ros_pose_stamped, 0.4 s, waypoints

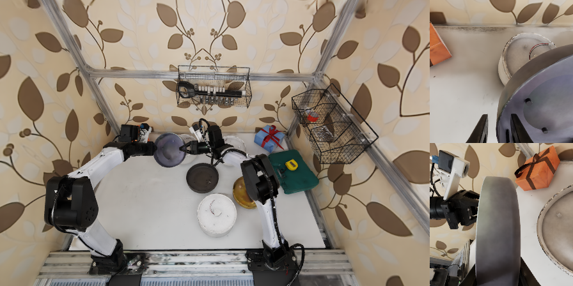R 450 74 184, 13 96 -23, 61 -26 -75, 36. L 464 229 173, 63 -26 -73, -19 -97 17, 26. Camera -117 -52 863, 66 -3 -75, -3 -100 2
right_pose: {position: {x: 0.4500, y: 0.0740, z: 0.1842}, orientation: {x: -0.753, y: -0.218, z: -0.249, w: 0.568}}
right_gripper: {position: 0.0356}
left_pose: {position: {x: 0.4637, y: 0.2292, z: 0.1728}, orientation: {x: 0.928, y: -0.061, z: 0.349, w: 0.116}}
left_gripper: {position: 0.0259}

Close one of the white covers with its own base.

right_pose: {position: {x: 0.4510, y: 0.0730, z: 0.1950}, orientation: {x: -0.741, y: -0.249, z: -0.283, w: 0.555}}
right_gripper: {position: 0.0201}
left_pose: {position: {x: 0.4279, y: 0.2427, z: 0.2112}, orientation: {x: 0.930, y: -0.060, z: 0.344, w: 0.114}}
left_gripper: {position: 0.0263}
